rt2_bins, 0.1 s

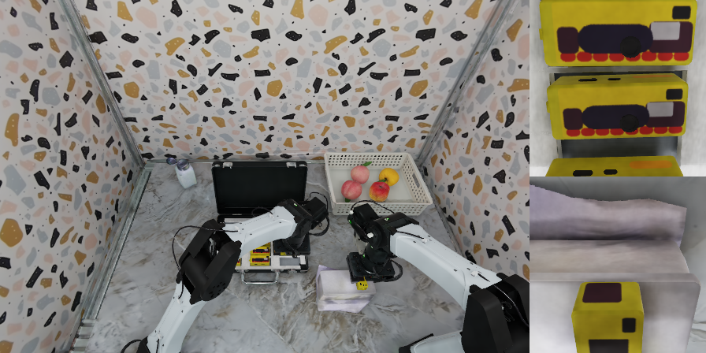R 209 -222 91, -3 -1 -100, 3 -100 1, 59. L 320 -27 44, 20 2 -98, 2 -100 -2, 60. Camera -126 47 873, 67 0 -74, 1 -100 0

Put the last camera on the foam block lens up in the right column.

0 128 128 127 128 128 128 93 128 128 128 128 128 128 128
